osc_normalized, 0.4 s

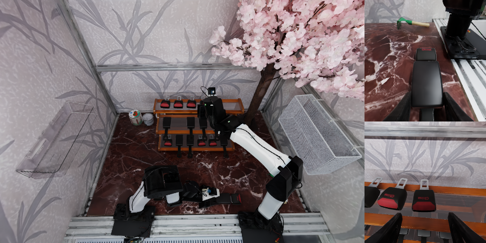R 447 -37 337, 90 11 -41, 12 -99 0, 72. L 88 -104 24, 4 -94 -35, -100 -4 1, 46. Camera -125 51 905, 63 5 -77, 6 -100 -1

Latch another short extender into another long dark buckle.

[0.002, 0.002, 0.007, 0.003, -0.004, -0.005, -0.53, 0.006, 0.004, 0.001, -0.001, -0.002, 0.004, -0.22]
